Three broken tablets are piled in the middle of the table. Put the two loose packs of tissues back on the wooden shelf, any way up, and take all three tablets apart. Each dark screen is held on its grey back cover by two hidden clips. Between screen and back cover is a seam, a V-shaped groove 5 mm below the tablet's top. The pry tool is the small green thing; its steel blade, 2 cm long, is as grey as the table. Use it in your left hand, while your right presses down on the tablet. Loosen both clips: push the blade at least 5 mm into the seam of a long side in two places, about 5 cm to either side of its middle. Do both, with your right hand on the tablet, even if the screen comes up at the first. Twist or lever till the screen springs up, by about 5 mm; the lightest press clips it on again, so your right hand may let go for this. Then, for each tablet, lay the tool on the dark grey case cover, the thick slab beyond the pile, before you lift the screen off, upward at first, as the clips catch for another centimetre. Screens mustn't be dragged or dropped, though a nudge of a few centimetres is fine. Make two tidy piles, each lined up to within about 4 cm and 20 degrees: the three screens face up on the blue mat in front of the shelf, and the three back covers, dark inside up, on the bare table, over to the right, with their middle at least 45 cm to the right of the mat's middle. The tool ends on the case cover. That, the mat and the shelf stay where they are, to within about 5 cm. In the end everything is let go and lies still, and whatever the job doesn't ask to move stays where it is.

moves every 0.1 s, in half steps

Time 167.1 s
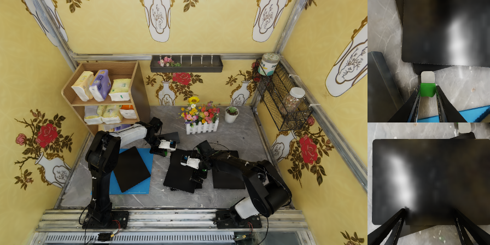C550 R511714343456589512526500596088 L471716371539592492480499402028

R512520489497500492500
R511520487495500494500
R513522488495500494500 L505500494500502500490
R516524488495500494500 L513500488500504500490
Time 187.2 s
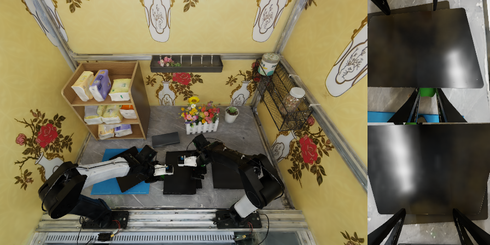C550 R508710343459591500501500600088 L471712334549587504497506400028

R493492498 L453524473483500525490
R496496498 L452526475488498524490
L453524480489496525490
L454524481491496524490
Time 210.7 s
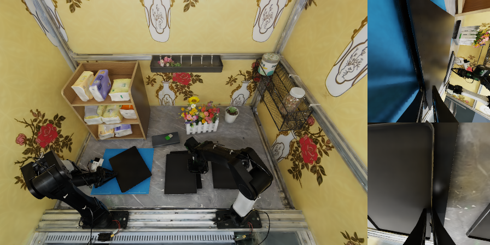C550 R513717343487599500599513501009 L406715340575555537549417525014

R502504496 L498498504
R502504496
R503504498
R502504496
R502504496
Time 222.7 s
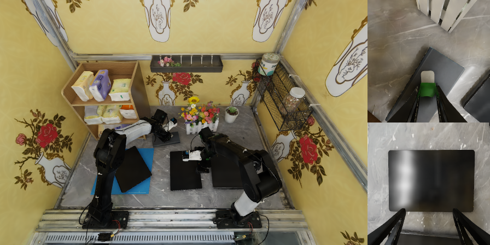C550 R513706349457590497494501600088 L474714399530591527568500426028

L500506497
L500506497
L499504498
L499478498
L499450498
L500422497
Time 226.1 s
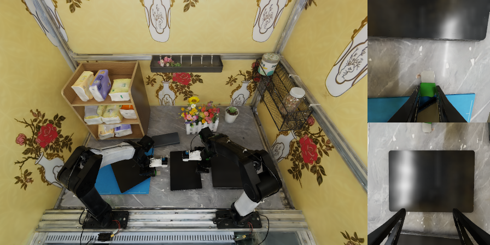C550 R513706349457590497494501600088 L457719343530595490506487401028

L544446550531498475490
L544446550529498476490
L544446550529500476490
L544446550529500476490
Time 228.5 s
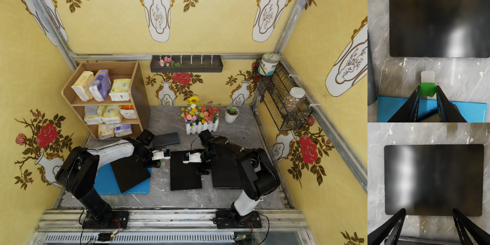C550 R514711348458591496494502600088 L463712353540591503507500400029

R492534506 L501520542
R492520509 L500516537
R493514508 L498516534500498500490
R496518501 L497518537500496500490
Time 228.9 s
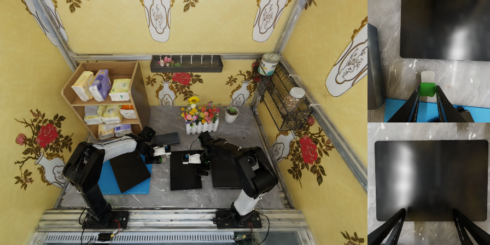C550 R513715349457590497495500600088 L464714360540592504510500401029

R498518497 L497518527
R500518497 L501518522
R502516496 L504518519
R505518496 L507520520
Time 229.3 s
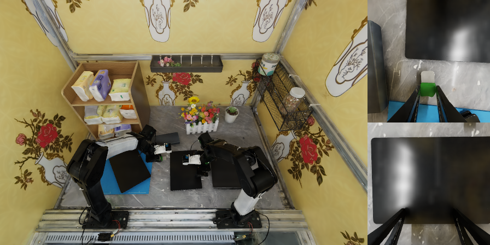C550 R513716349457590498495500600088 L464715363540592504511499401029

R505516496 L503518515
R506518495 L505520511
R510522493 L509520508
R510524493 L509520508
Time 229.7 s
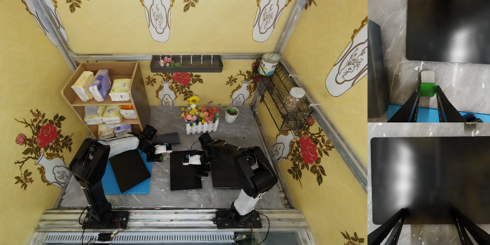C550 R513716349457590498495500600088 L465716363540592504511499401029

R508524491 L508518507
R508524491 L505512506
R510524493 L504510505
R511524492 L504510505
R511524492 L504510505
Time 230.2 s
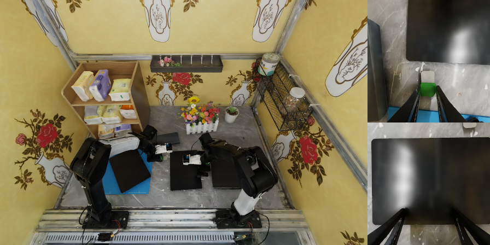C550 R513716349455589498495500600088 L465718364540592504511499401029

R511524492 L502510503
R511524492 L501506502
R511524492
R511524492498500494500
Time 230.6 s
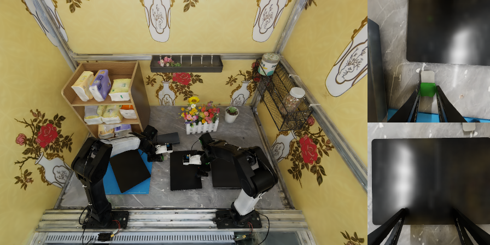C550 R513716349455589498495500600088 L466718365540592504511500401029

R511524492498500494500
R512524493498500494500
R512524493498500494500
R512524493498500494500
R512526493498500494500 L508502491
R514526492498500494500 L517502485500506500490
R514526492 L523502481500508500490
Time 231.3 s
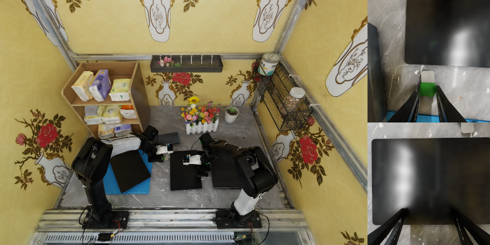C550 R513716349455589498495500600088 L467718364540592503510499401029

R514526492498500494500 L520502480500508500490
R514526492498500494500 L517502483500508500490
R513526491498498494500 L515502484498506501490
R513526491498498494500 L509502486
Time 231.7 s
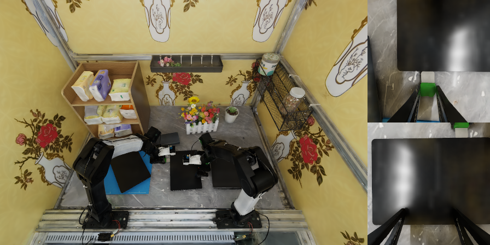C550 R513716349455589498495500600088 L470719361540592502506499400029

R513526491498498494500 L507502490
R513526491498498494500 L512496496
R513526491498498494500 L518494497
R513526491498498494500 L521492495502500499490
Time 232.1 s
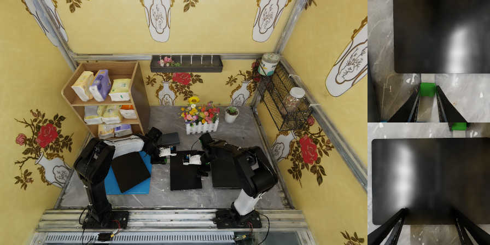C550 R513716349455589498495500600088 L470719361539592501506499400029

R513526491498498494500 L523492488
R511526492498498494500 L523492483
R513526491498498494500 L522492476
R513526491498498494500 L523494471
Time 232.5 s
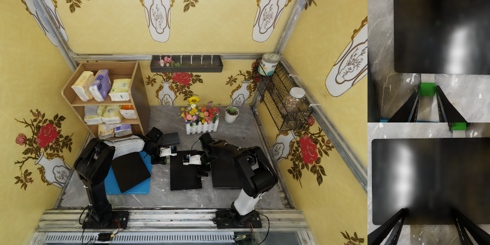C550 R513716349455589498495500600088 L471719360537593502509499400029

R513526491498500494500 L522494466501504494490
R513526491498498494500 L522494466500506493490
R513526491498498494500 L522494466498506494490
R513526491498498494500 L524494468497508492490
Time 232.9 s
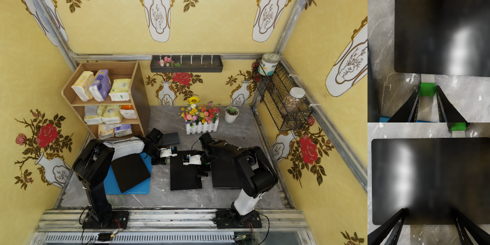C550 R513716349455589498495500600088 L471718360537593505511501401029

R513526491498500494500 L518498474497508492490
R513526491498500494500 L513500481497508492490
R511526492498500494500 L511502485497508492490
R514526492497500492500 L511502485497510492490
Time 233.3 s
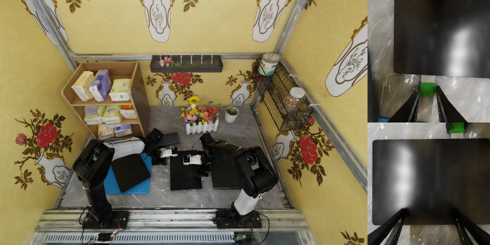C550 R513716349454589498495500600088 L471719360537593505511501401028

R514526492497500492500 L511500485497510492490
R514526492497500492500 L511500485497510492490
R512526493497500492500 L511502485495508494490
R514526492497500492500 L511500485495508494490
R514526492497500492500 L511500485495508494490
R512526493497500492500 L511500485495508494490
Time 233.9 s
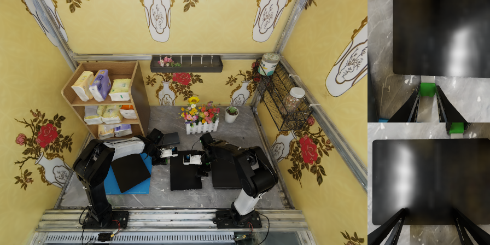C550 R513716349454589498495500600088 L472719359537593504509501400028

R511526492497500492500 L509500486496506495490
R514526492497500492500 L508500487496504495490
R514526492497500492500 L505500489
R514526492497500492500 L505500489
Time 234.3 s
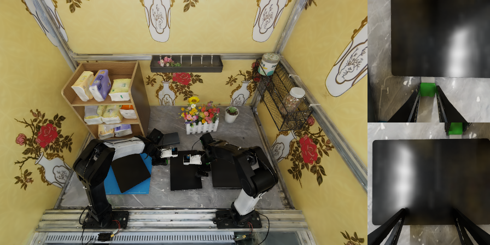C550 R513716349453588498495500600088 L472719359539592503508500400028

R514526492497500492500 L505500489
R512526493497500492500 L503500490
R513526491497500492500 L503500490
R511526492497500492500 L505500489
R512526493497500492500 L505500489
R514526492497500492500 L503500490
R514526492497500492500 L505500489
R512526493497500492500 L503500490
R514526492497500492500 L497500492
R512526493497500492500 L488500494
R512526493497500492500 L480500497
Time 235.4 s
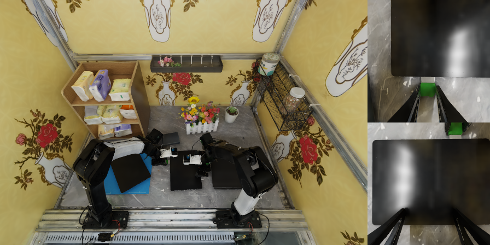C550 R513716349453588498495500600088 L472719359540592503507500400028

R511526492497500492500 L476500501
R514526492497500492500 L468500504
R514526492497500492500 L461500504
R514526492497500492500 L456500505500496507490
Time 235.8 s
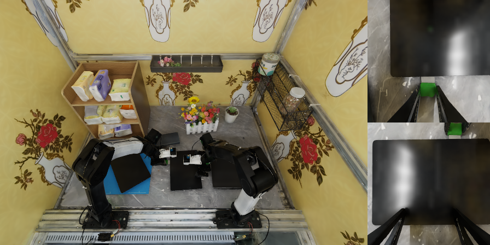C550 R513716349453588498495500600088 L472719359544590501504499400028

R514526492498500491500 L450500507500494510490
R514526492497502490500 L444500509501494512490
R514526492497502490500 L438500513501492514490
R515526494497502490500 L441500514501490514490
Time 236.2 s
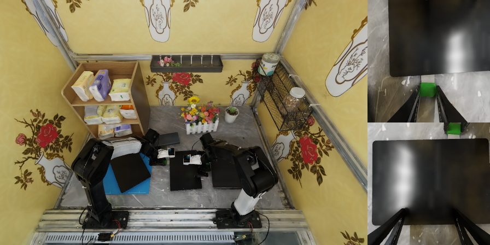C550 R513716349452588498495500600088 L470719359547588499501498400028

R515526494497502490500 L445500513502488516490
R517526493497502490500 L449490488503486518490
R517526493497502490500 L452480461503486518490
R517526493497502490500 L457480445503482518490
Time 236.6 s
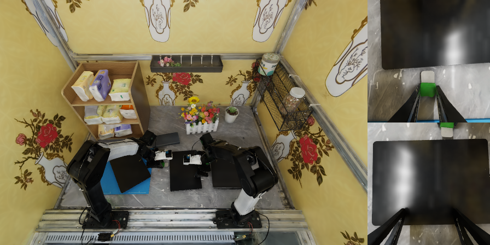C550 R513716349452588498495500600088 L467718353547588497501496400028

R517526493497502490500 L469480454506478518490
R517526493497502490500 L475488466507476517490
R517526493497502490500 L475494489510474517490
R517526493497502490500 L475498503512474516490
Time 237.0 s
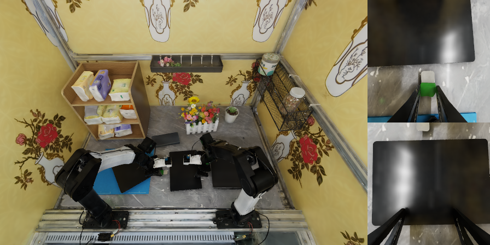C550 R513716349452588498495500600088 L467717342546589495503492400028

R517526493497502490500 L477500512513474515490
R517526493497502490500 L479500515513476515490
R517526493497502490500 L480500517515476514490
R517526493497502490500 L480498520516478515490
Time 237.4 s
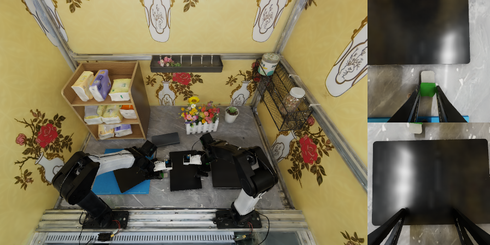C550 R513716349452588498495500600088 L468718338545589495507491401028

R517526493497502490500 L482500526516480515490
R517526493497502490500 L485502533515482514490
R517526493497502490500 L486504538517482513490
R517526493497502490500 L481506539515482514490
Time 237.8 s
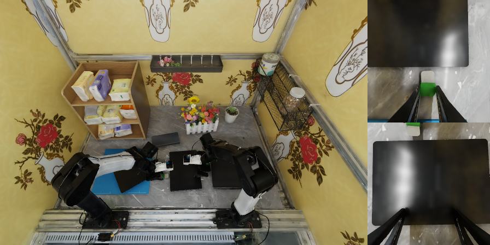C550 R513716349452588498495500600088 L469718338546589497508492401028

R517526493497502490500 L479506535513484515490
R517526493497502490500 L475506533512484516490
R517526493497502490500 L474508532512484516490
R517526493497502490500 L474508532512484516490
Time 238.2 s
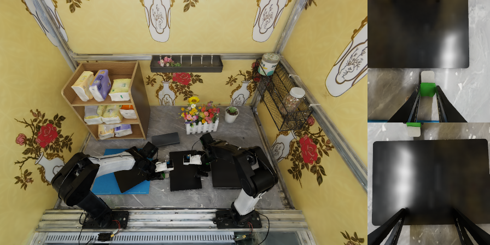C550 R513716349452588498495500600088 L469717338546589498509493401028

R517526493497502490500 L474508532512484516490
R517526493497502490500 L475506531512486516490
R517526493497502490500 L479506525511488512490
R517526493497502490500 L484502522510492510490
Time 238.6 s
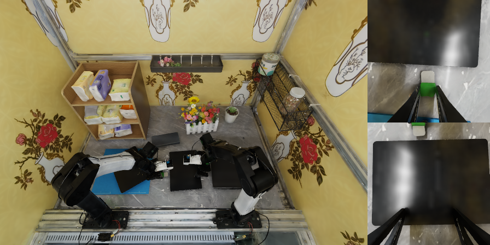C550 R513716349452588498495500600088 L467718340542591502514496401028

R517526493497502490500 L489500515508496507490
R517526493497502490500 L492500509505498504490
R517526493497502490500 L496498505
R517526493497502490500 L500496503
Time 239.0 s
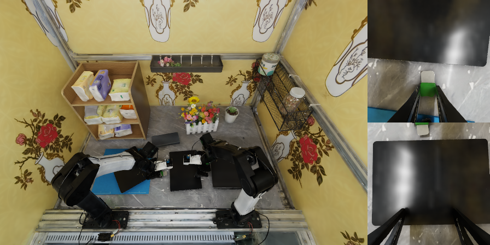C550 R513716349452588498495500600088 L466719341539592505515499401028

R517526493497502490500
R517526493497502490500
R517526493497502490500
R517526493497502490500
R517526493497502490500
R517526493497502490500
R517526493497502490500
R517526493497502490500
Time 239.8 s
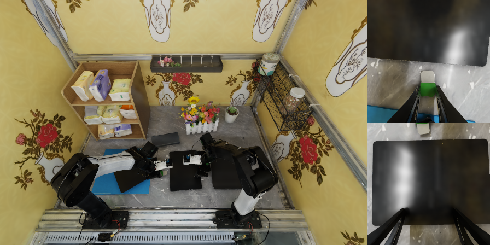C550 R513716349452588498495500600088 L466718342539592506515500401028

R517526493497502490500
R517526493497502490500
R515526494497502490500 L510500490497504500490
R515528494497502490500 L516500481497508500490
R515526494497502490500 L523500473500512500490
R515526494497502490500 L528500470498514501490
R515526494497502490500 L525500469497514500490
R515526494497502490500 L521500475499512498490
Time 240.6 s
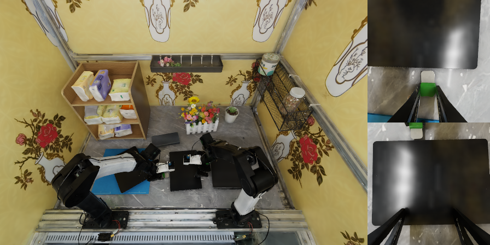C550 R513716349452588498495500600088 L469718338539592504510500401028

R515526494497502490500 L519500476498510501490
R515526494497502490500 L521500475498512501490
R515526494497502490500 L517500480498510501490
R515526494497502490500 L511500487
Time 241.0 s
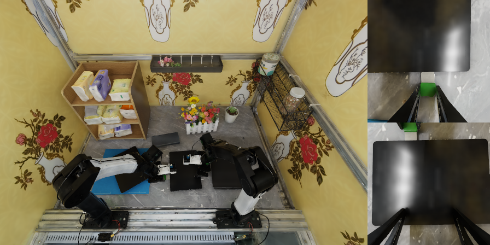C550 R513716349452588498495500600088 L471718336539592502506500400028

R515526494497502490500 L515498494499500498490
R515526494497502490500 L524496495
R515526494497502490500 L528494494499498498490
R515526494497502490500 L532492494499496498490
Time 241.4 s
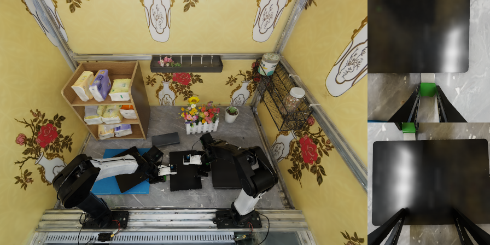C550 R513716349452588498495500600088 L472719335538592502507499400028

R515526494497502490500 L530492490
R515526494497502490500 L528492487
R515526494497502490500 L530492483
R515526494497502490500 L529492479501502494490
